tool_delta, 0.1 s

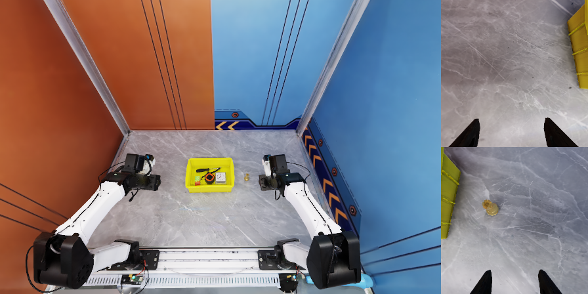R 209 750 421, -9 87 48, 99 1 15, 44. L -319 745 421, 6 87 48, 99 1 -13, 68. Camera 878, 0 76 65, 100 0 0

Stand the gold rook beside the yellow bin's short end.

R498500499497499499500 L500500500500500500501
